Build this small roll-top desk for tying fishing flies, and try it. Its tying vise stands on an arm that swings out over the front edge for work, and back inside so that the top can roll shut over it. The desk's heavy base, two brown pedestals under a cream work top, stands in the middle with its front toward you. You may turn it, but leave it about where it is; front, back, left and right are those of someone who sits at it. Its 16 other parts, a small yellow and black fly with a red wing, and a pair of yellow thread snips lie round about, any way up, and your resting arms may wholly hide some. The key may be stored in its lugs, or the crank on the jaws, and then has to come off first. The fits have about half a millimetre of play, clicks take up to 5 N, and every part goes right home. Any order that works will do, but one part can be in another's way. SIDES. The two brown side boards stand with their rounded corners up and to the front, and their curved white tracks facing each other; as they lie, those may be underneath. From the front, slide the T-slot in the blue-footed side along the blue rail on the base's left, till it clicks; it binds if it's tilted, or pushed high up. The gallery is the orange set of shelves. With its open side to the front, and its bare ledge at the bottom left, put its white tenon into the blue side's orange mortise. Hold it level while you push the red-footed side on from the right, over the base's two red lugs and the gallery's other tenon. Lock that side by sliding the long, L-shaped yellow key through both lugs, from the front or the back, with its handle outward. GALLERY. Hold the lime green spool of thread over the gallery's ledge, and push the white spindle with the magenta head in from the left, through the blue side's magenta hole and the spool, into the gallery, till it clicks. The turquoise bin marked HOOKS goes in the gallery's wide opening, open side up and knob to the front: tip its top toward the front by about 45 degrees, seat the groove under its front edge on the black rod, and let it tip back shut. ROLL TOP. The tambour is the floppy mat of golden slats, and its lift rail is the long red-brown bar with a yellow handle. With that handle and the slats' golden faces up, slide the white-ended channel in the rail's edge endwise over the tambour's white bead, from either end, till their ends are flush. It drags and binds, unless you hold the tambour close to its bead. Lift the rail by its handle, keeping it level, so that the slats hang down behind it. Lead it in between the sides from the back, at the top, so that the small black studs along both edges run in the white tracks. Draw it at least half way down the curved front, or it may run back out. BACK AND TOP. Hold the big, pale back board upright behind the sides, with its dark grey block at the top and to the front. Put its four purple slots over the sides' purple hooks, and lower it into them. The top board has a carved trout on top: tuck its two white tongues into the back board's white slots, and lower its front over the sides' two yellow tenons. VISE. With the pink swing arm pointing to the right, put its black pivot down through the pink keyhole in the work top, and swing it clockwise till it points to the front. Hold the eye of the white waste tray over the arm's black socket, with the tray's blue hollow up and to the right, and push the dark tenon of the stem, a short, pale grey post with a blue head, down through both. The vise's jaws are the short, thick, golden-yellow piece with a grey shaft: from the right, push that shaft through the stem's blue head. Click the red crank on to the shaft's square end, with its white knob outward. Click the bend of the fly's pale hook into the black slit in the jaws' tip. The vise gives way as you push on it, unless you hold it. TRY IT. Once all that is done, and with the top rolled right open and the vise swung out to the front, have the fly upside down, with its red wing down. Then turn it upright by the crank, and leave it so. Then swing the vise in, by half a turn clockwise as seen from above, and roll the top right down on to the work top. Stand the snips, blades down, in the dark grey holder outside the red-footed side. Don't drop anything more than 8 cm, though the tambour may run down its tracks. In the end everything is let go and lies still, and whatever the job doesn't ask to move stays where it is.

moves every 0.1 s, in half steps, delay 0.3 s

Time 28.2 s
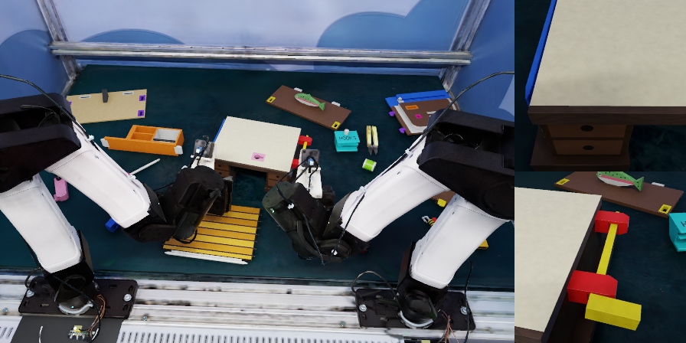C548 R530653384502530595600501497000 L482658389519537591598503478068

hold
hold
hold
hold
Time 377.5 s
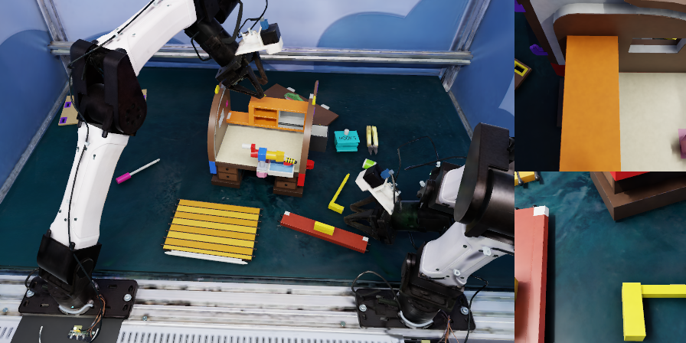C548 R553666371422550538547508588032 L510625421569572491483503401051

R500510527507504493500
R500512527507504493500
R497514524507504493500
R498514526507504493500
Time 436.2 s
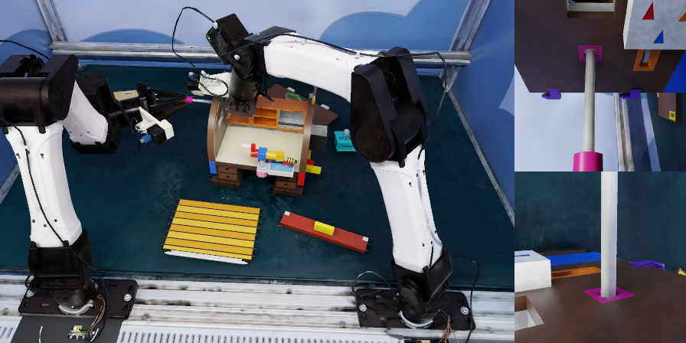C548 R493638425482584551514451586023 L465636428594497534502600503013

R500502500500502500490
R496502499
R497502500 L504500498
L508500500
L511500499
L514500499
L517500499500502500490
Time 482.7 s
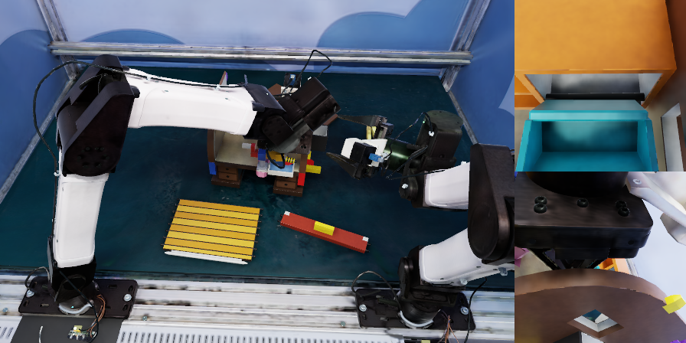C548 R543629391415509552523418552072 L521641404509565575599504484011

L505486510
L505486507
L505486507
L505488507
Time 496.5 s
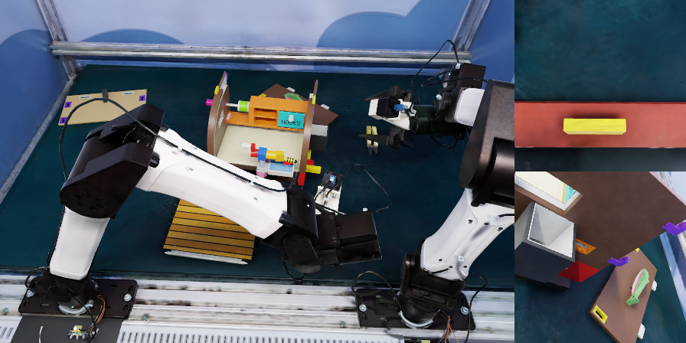C548 R562633409422539549515435575072 L536657354524569568593503464030

R543460453471544493500
R543470453466546496500
R546472452466546496500 L497500500
R547470451466548496500 L496502499
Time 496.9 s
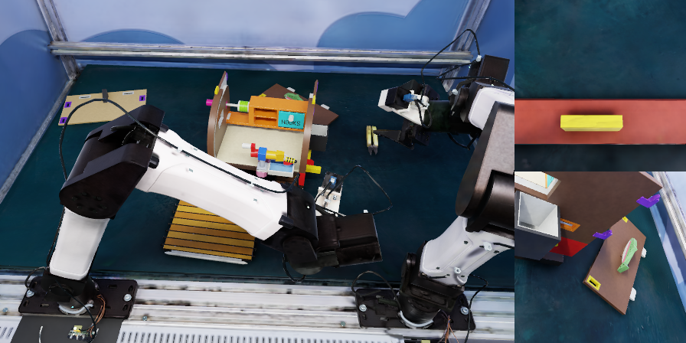C548 R569626404433546559525439576072 L536657353524569568593503463060

R546468450466548496500 L496500499
R546470450466548496500 L496500499
R545472447466548496500 L496500499
R544476448469546496500 L496500499
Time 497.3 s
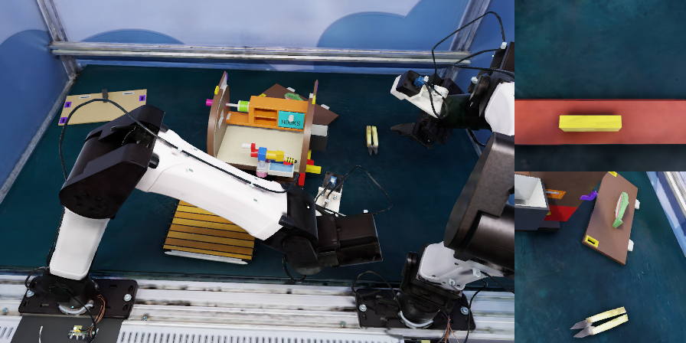C548 R577619398452558566542449575072 L536657353525569568593503463060

R530486457476534497500 L496500499
R525490461477530498500 L496500499
R521492465480528498500
R523486469484526497500
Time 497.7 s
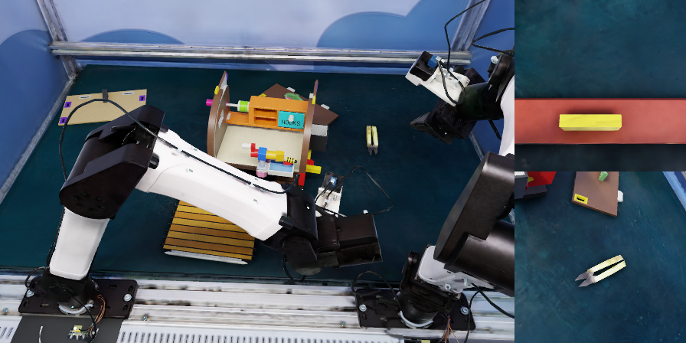C548 R585613392469568567556457570072 L536657353525569568593503463060

R517488475489520498500 L500494500
R514488478491516498500 L500494500
R512490481493514499500 L500494500
R510488482494514497500 L500494500
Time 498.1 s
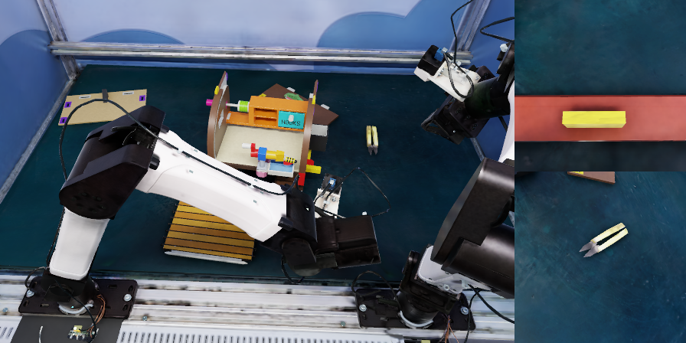C548 R588612389476573564563462568072 L536658353524570568593504463060

R511490485496512499500 L500494500
R511488485496512499500 L499494499
R511488485496514499500 L499494499
R508490488497510497500 L499494499
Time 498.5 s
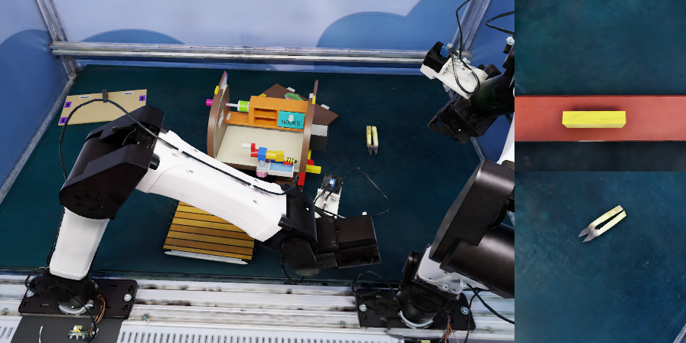C548 R590611387481576562567464565072 L536658353524570568593504463060

R504494493499508499500 L500496500
R503496494
R501496496
R500494497
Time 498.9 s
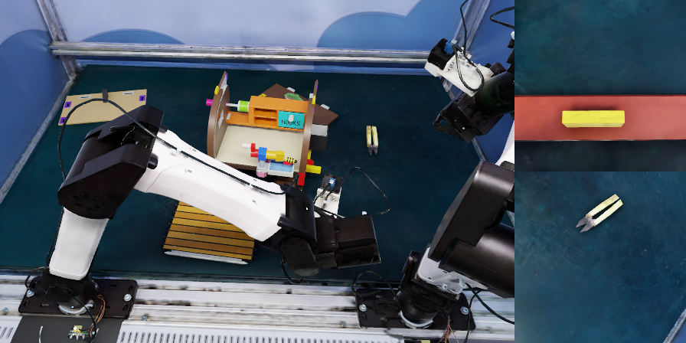C548 R591609385484578561570465563072 L536657353525569568593503463060

R500494497
R499494499
R499494499
hold
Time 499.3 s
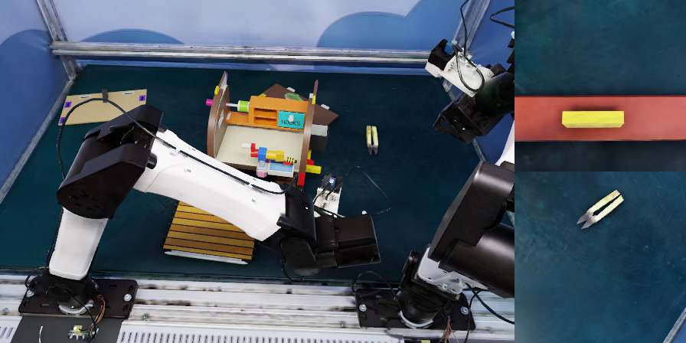C548 R592610385485578560571466562072 L536657353525569568593503463060

hold
hold
hold
L507516517
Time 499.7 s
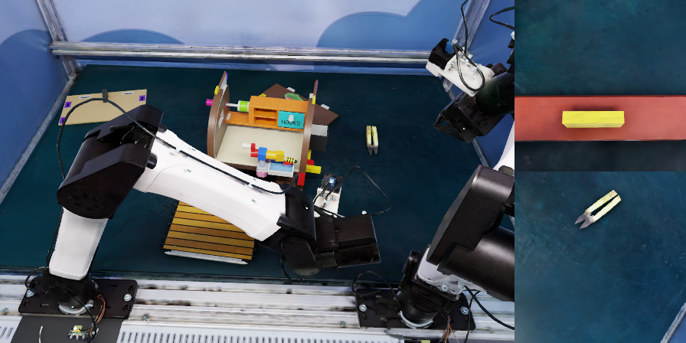C548 R591609384486578561571465561072 L536657353525569568593503463060

L510528531
L511530529
L513540533
L514548532
L511550524
L508554521499502507500
L508552518497502506500
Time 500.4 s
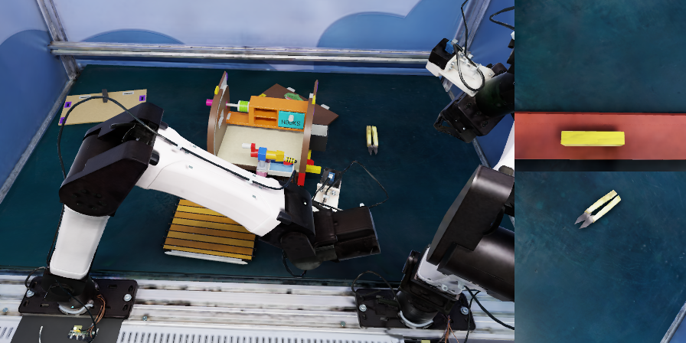C548 R591609384486578561571465561072 L537657356526568568593501464060

L509550517497502506500
L508546515497504506500
L506548514496504507500
L506548514496504507500
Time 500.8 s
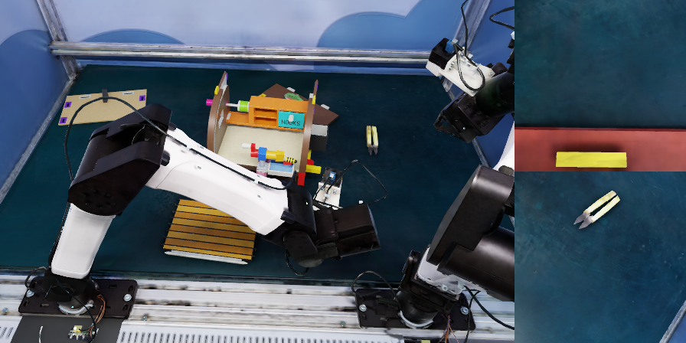C548 R592609385486578561571465561072 L538660359526567569593501464060

L508552515496504507500
L507552517496504507500
L505548512496504507500
L503542508496504507500
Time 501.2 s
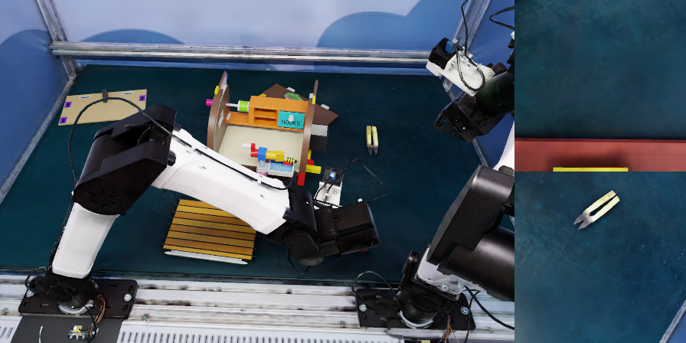C548 R592609385486578561571465561072 L539661360526567569593501464060

L502540504495504506500
L501540501495504506500
L500540503496502507500
L502538504496502507500
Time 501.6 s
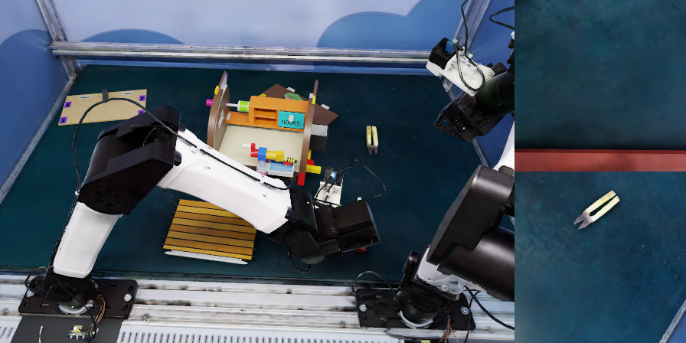C548 R592609385486578561571465561072 L540662362526567570593501464060

L500534503496502507500
L503518503
L506502500
L506496500
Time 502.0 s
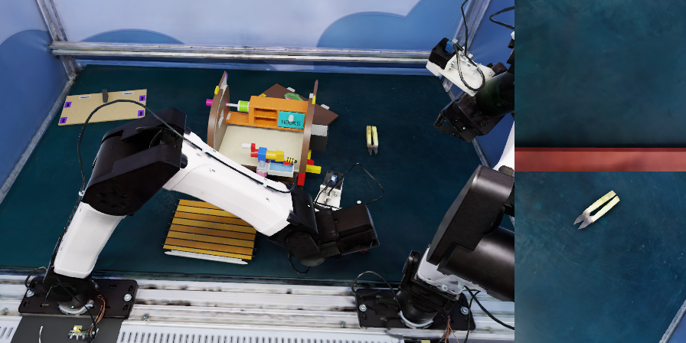C548 R592609385486578561571465561072 L539666362525568569593503464060

L506494500
L506494500
L503496500
L503494500
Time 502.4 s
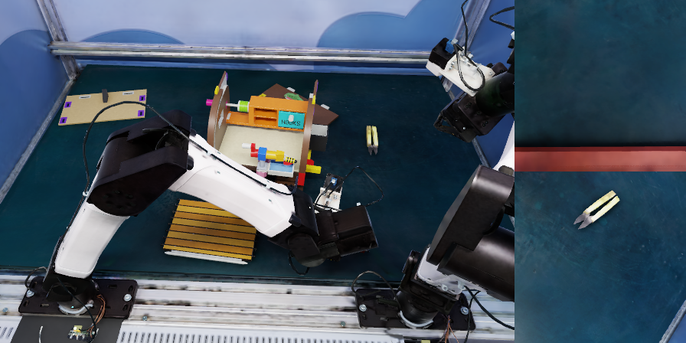C548 R592609385486578561571465561072 L539668362524569568593504463060

L503496500
L503496500
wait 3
L497502500500500500460
L497502500500500500460
L497502500500500500460
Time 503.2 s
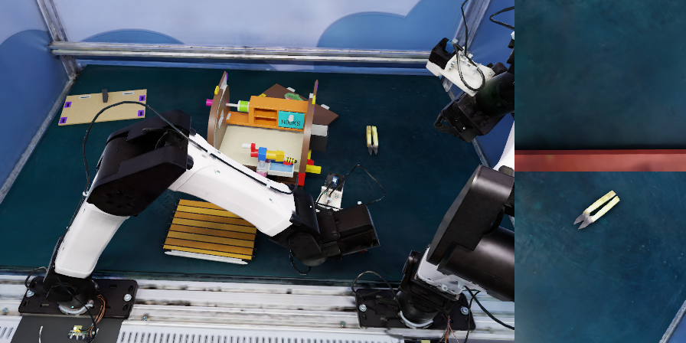C548 R592609385486578561571465561072 L540667362525569568593503463060

L497502500500500500462
L497502500500500500462
L497500500500500500462
hold
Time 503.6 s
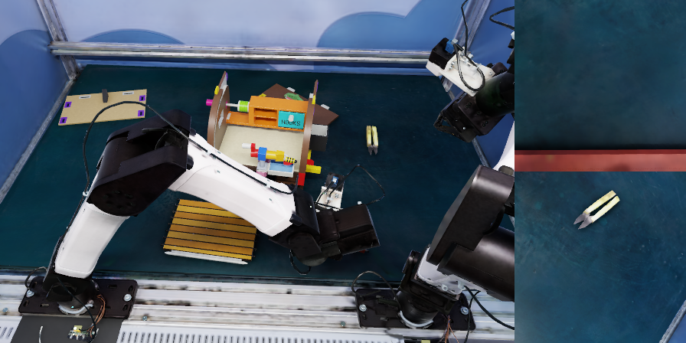C548 R592609385486578561571465561072 L540667362525569568593503463040

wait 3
R475502491496492502460 L497480500
R451504485493486502460 L497456500
R431516478489482503477 L488430492
R425526470489482503500 L481402485
R435536468488488505500 L467386483500504497490
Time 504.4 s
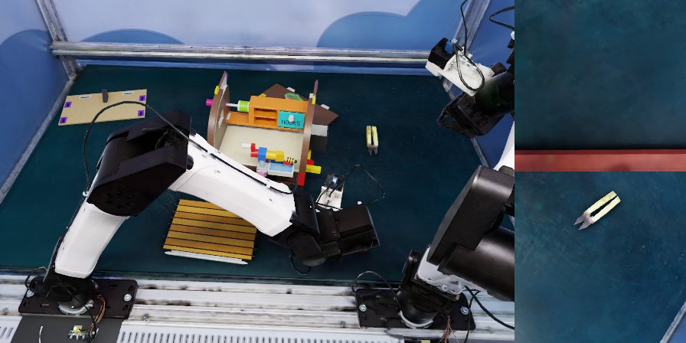C548 R590609385485578561570465562044 L540667362525569568593503463040

R445542469485492505500 L458380487500504492490
R453540474485494505500 L448390486501506493490
R456538477488496505500 L432420492500508497490
R459536477489496503500 L422442500500512503490
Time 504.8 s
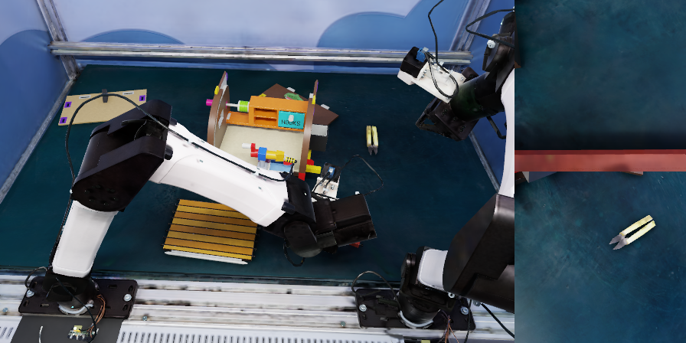C548 R577612382476580555561468573031 L535656362524569568593504463040

R459534479492496503500 L417450506500512503490
R475522489494498503500 L446458506500510500490
R474524490494498503500 L448460515500510497490
R470526489494496503500 L443466521500512497490
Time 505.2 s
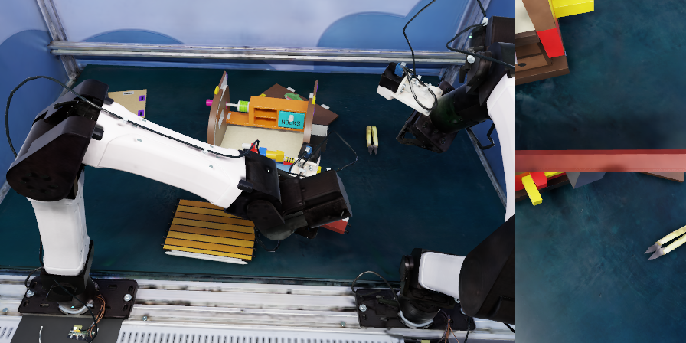C548 R570617378472582549557473578031 L525647361527569567591503460040

R460534485493494502500 L425470526500514500490
R473524489 L453464519501512496490
R474522490496498502500 L461464519501514493490
R473524491496498502500 L459474522501516493490
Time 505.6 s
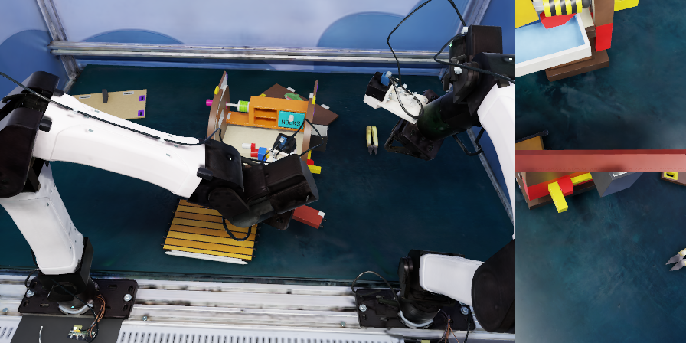C548 R564621376468584544552477582031 L511645365527571565590506456040

R463532488493494502500 L436480532501516496490
R474524490 L457476523501514493490
R474522493496500502500 L464472522502516491490
R470524492496498502500 L463476523502518491490
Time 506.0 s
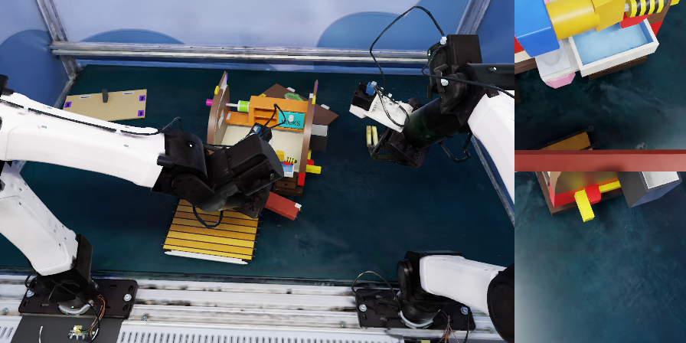C548 R558625374465585540548479585031 L500643369530571564588506453040

R461530486494494503500 L442482531503518494490
R474524490 L463478523504516493490
R474522493497500503500 L468476520504520493490
R468524493497498503500 L466480523504522493490
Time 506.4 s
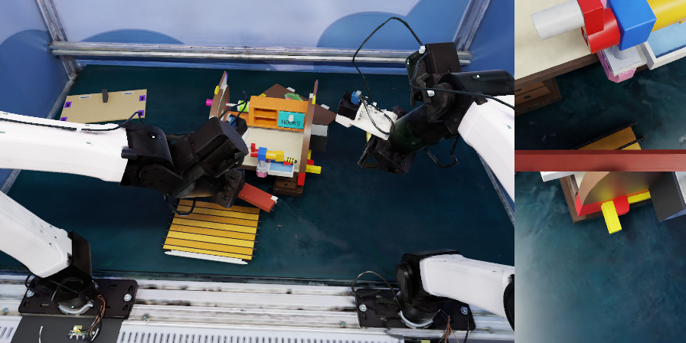C548 R554627373463585537545482587031 L492643373532571562586505450040

R460528488494494503500 L445482531504522493490
R474522493 L464478522504520493490
R474522496496498502500 L473476518504524493490
R468528493496498502500 L468482520503526494490
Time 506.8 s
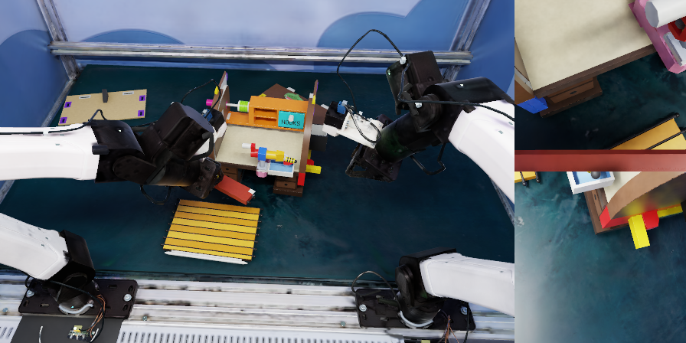C548 R548631371461586533541484590031 L481643378534572561584505447040

R458534489493494502500 L448486528504526496490
R471526493 L465484514505524494490
R473524497496498502500 L471482511505528494490
R468524493496496502500 L467482513504530496490
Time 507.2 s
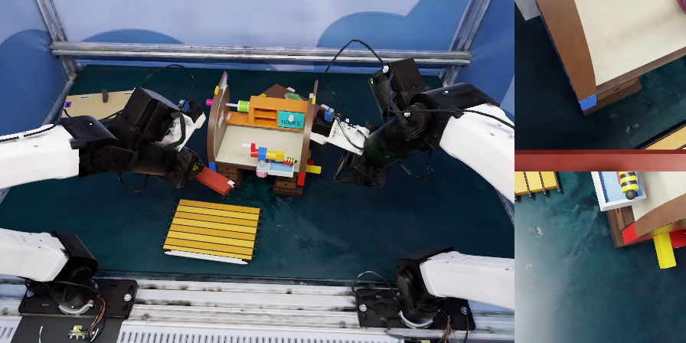C548 R541635368458586528535487593031 L469642385537572559583504444040

R460532488494494503500 L447482525504528496490
R471526493 L468480514506526497490
R471526496496498502500 L478478512507532495490
R467526495496496502500 L474472520508534494490
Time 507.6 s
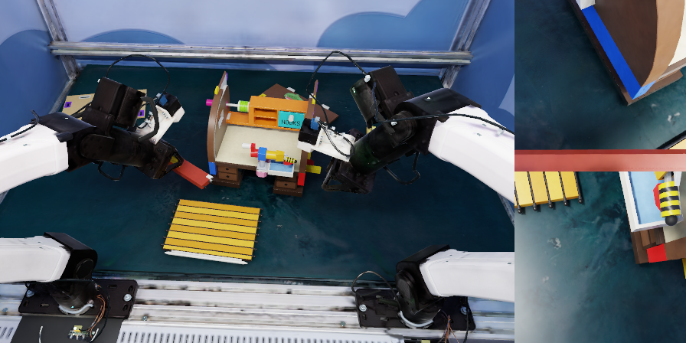C548 R536638367456587523531490595031 L458643389538572557581504441040

R458532489496492502500 L451468534510530492490
R471526493 L473462527512526492490
R471524493496498502500 L479460524512530492490
R467526495496496502500 L473462527512532492490
